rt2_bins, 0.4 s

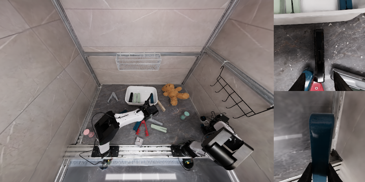R 116 -525 51, -3 -33 -95, -2 -95 33, 26. L 276 -13 87, 48 -5 -87, -12 -99 -1, 46. Camera -47 65 801, 64 0 -76, -1 -100 0

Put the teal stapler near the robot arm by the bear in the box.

0 129 131 128 131 127 128 255 128 128 128 128 128 128 125
